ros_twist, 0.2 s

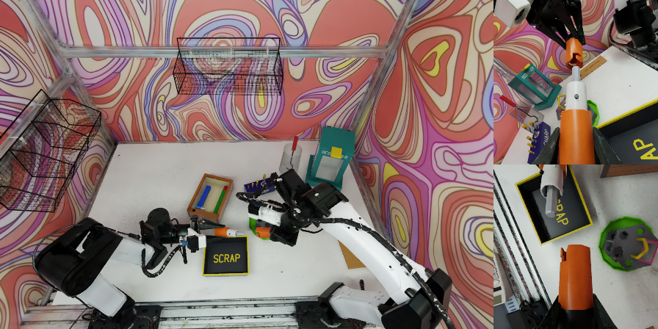R 177 -139 194, 8 35 -93, 93 -37 -6, 28. L 208 22 148, 5 -100 -5, -78 -1 -63, 28. Camera -124 -49 874, 64 -2 -77, -3 -100 0

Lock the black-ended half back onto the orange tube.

right_twist: {linear: {x: -0.037, y: 0.034, z: 0.016}, angular: {x: -0.07, y: 0.05, z: 0.07}}
right_gripper: {position: 0.000}
left_twist: {linear: {x: 0.000, y: 0.000, z: 0.000}, angular: {x: 0.00, y: 0.00, z: 0.00}}
left_gripper: {position: 0.000}
